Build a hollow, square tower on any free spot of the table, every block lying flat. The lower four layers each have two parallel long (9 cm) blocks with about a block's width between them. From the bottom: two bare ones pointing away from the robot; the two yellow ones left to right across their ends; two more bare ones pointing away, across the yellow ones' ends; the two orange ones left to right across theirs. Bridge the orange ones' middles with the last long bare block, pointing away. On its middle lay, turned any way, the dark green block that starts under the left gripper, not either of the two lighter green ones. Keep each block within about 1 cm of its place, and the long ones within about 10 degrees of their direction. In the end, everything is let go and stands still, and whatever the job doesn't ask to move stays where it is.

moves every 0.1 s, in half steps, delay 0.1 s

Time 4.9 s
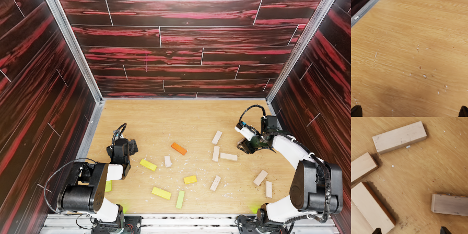C552 R585697364468587537573498568053 L432703370471550582595501533091

R474512457470454471500
R477510459472456470500
R479508460471456468500
R482508461473456468500
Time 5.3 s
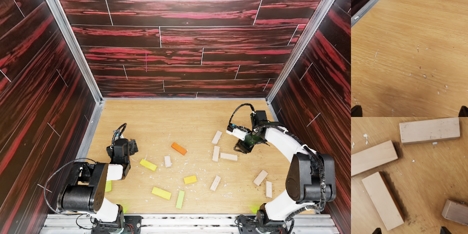C552 R580698362473594521556497583053 L432703370471550582595501533091

R486508462475458467500
R495506464479468475500
R497506466481472476500
R498506469483474475500
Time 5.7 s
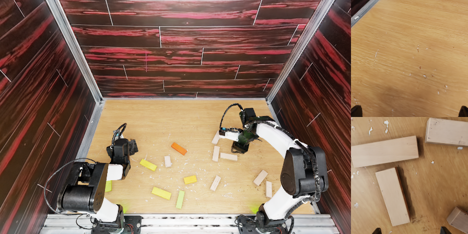C552 R576699360483598511539497592053 L432703370471550582595501533091

R492506471483472475500
R496504476485478481500
R500506477487478481500
R502508477486476479500
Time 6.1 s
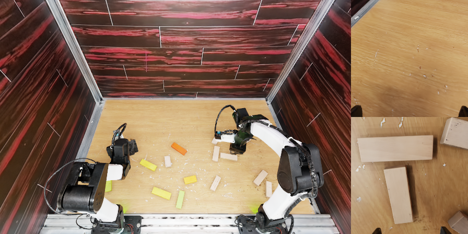C552 R574700358492599506528496596053 L432703370471550582595501533091

R502506477487480481500
R503504481488486487500
R508500481489492490500
R508498483490494494500
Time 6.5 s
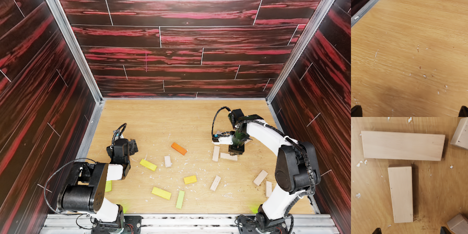C552 R574701358498600504521496598053 L432703370471550582595501533091

R506498482490496494500
R504498482489496497500
R502498485491496496500
R501500487493498498500
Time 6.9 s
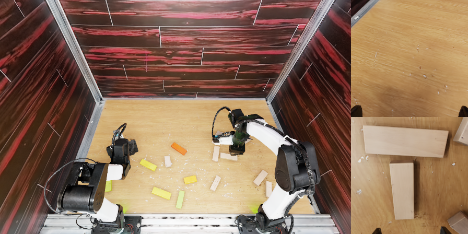C552 R575701357500600503519498598053 L432703370471550582595501533091

R501500489
R500500494
hold
hold
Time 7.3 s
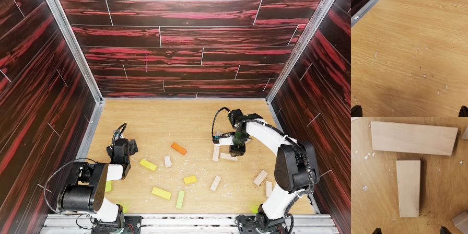C552 R575701355501600500519500598053 L432703370471550582595501533091

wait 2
R494516502
R488532503
R488556503
R492578500
R496580501
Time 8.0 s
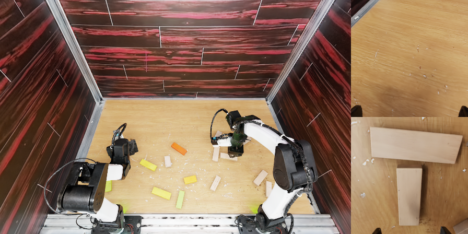C552 R573705355501600500517500599053 L432703370471550582595501533091

R498570507
R497548511506504500500
R499534511507504502500
R498522507504504501500
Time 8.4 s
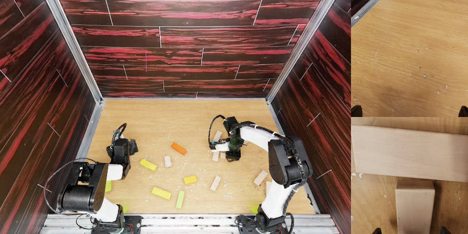C552 R573715355501600499517501599053 L432703370471550582595501533091

R501516502
R499514498
R501512496
R501512496
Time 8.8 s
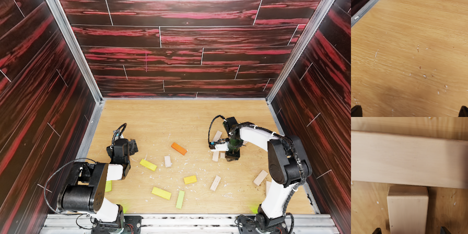C552 R573716356501600501517499599053 L432703370471550582595501533091

R503512495
R503510495498504501465
R501508496500502500465
R501474498500502500482
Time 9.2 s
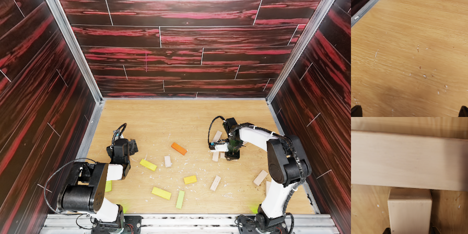C552 R573717356501600500518500598033 L432703370471550582595501533091

R501444498500500500489
R501422498500500500489
R499402504504500501489
R500418506507500502490
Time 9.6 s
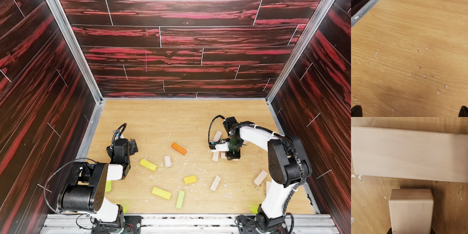C552 R573713355501600498518502598029 L432703370471550582595501533091

R500444500
R502468493
R501474498
R501474502
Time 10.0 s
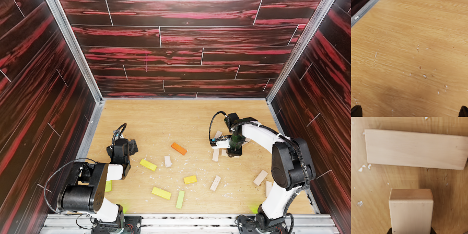C552 R573708355501600499518501598029 L432703370471550582595501533091

R501474504
R500474506
R500478508
R499488504
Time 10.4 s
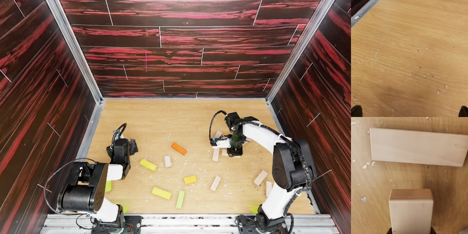C552 R573705355501600500518500598029 L432703370471550582595501533091

hold
hold
hold
hold
R485500498498512501490 L502494499496510499462
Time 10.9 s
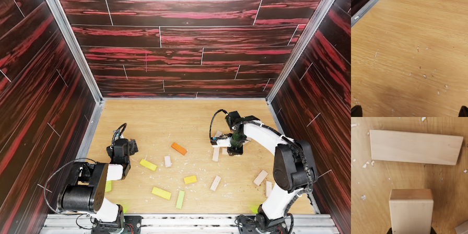C552 R573704355501600501518499598030 L432703370471550582595501533091

R472496495498522501490 L504486499491520498462
R453496494498538501490 L510478497487536497479
R440498491498546501490 L514464498487544497500
R435504488498556501490 L527464499485552498500
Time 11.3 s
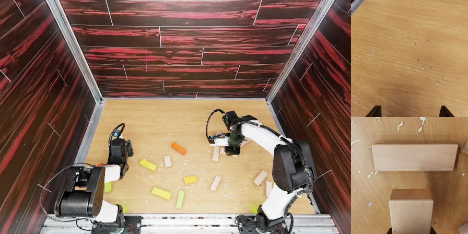C552 R568703355500600501528499596030 L432703368479556580597501525054

R436510486496560501490 L536468497484558500500
R439514487496564499490 L541478491482560501500
R439516489496564499490 L542482485480560501500
R437514490496564499490 L542482485482560503500
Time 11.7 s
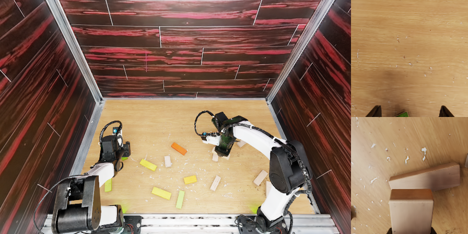C552 R558702353500600502551498586030 L434700367498563578600501502053

R437514490496566499490 L542478485482560503500
R437514490496566499490 L541478483485560504500
R437516490496566499490 L539480482485558504500
R439516489496566499490 L538486478483558506500
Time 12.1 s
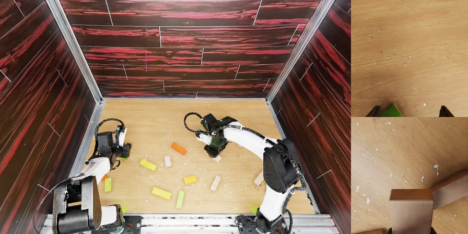C552 R547701351499600502573499569030 L439699365516571569597501476053

R437516490496564499490 L537490476481558507500
R437518490496564499490 L537494474481558507500
R437522490496564499490 L536494472481558507500
R439532489496564499490 L534494471484558508500
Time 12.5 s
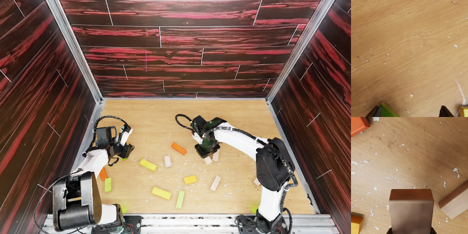C552 R537701350499600502589500545030 L443698363529578555587502451053

R442538490496564499490 L536492470484558508500
R451554494496564499490 L538492470484558510500
R460564498498564499490 L538490470486558510500
R474570503500548500490 L539492469487558512500
